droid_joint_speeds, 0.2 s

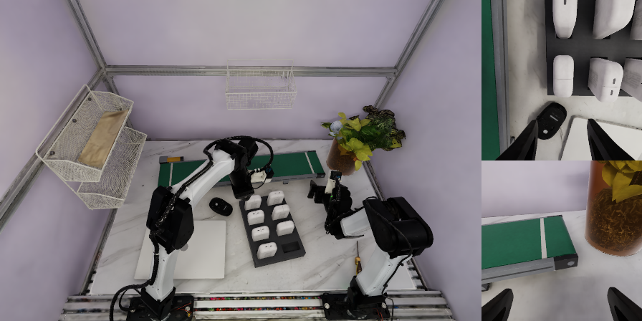R joints 4 103 26 60 8 5, 424 -291 80, 95 -6 -30, -8 -100 -4, 93. L joints -35 118 111 -74 8 42, 344 39 147, 5 -20 -98, -98 -21 -1, 47. Camera -119 70 887, 64 -2 -77, -2 -100 1

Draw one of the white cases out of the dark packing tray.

[0.00, 0.00, 0.00, 0.00, 0.00, 0.00, 0.00, 0.00, -0.01, -0.02, 0.01, 0.00, 0.00, 0.50]
